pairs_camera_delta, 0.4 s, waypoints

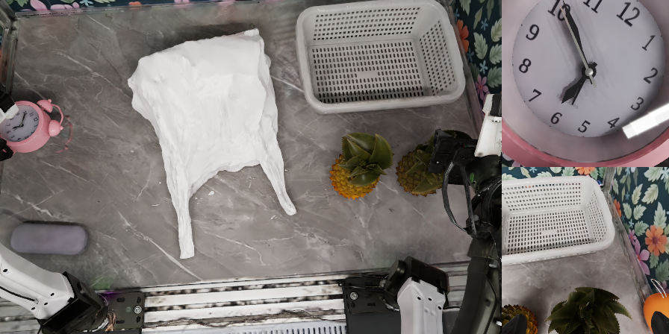R 360 -47 673, 13 -57 81, 99 7 -11, 94. L -516 -30 856, 14 13 98, 89 43 -18, 11. Camera 894, -1 -31 -95

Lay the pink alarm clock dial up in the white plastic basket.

R: position x=-7 y=-1 z=-3 rotation rx=+0.3 ry=-1.8 rz=+0.2 grip=+1 | L: position x=+32 y=-30 z=-71 rotation rx=+4.9 ry=+3.0 rz=+0.1 grip=-11
